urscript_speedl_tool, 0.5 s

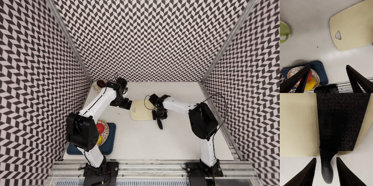R 139 773 364, 1 100 -1, 99 0 10, 48. L -128 644 398, 4 99 15, 97 0 -26, 88. Camera 794, -1 78 63, 100 1 0

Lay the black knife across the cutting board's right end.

speedl(in_tool([0.004, 0.024, -0.135, 0.00, 0.06, 0.01]), a=5) # right
rq_move(116) # right
speedl(in_tool([0.000, 0.000, 0.000, 0.00, 0.00, 0.00]), a=5) # left
rq_move(0) # left
